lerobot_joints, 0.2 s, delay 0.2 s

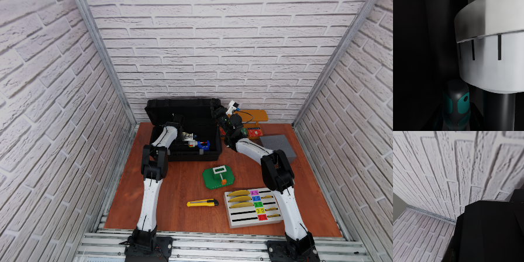R joints 28 138 110 46 -4 82, 610 28 311, 81 50 30, 33 3 -94, 7. L joints -9 143 123 -47 -3 80, 569 224 32, 38 -1 -92, -92 -4 -38, 29. Camera -91 82 894, 65 3 -76, 3 -100 -2
{"right_j1.pos": 28.1, "right_j2.pos": 137.7, "right_j3.pos": 109.6, "right_j4.pos": 46.3, "right_j5.pos": -3.8, "right_j6.pos": 82.1, "right_grip.pos": 8, "left_j1.pos": -8.9, "left_j2.pos": 142.8, "left_j3.pos": 123.0, "left_j4.pos": -47.5, "left_j5.pos": -2.8, "left_j6.pos": 80.0, "left_grip.pos": 32}

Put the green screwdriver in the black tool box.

{"right_j1.pos": 28.1, "right_j2.pos": 137.6, "right_j3.pos": 109.5, "right_j4.pos": 45.7, "right_j5.pos": -4.2, "right_j6.pos": 82.1, "right_grip.pos": 7, "left_j1.pos": -8.8, "left_j2.pos": 146.4, "left_j3.pos": 129.2, "left_j4.pos": -51.2, "left_j5.pos": -2.2, "left_j6.pos": 79.9, "left_grip.pos": 0}
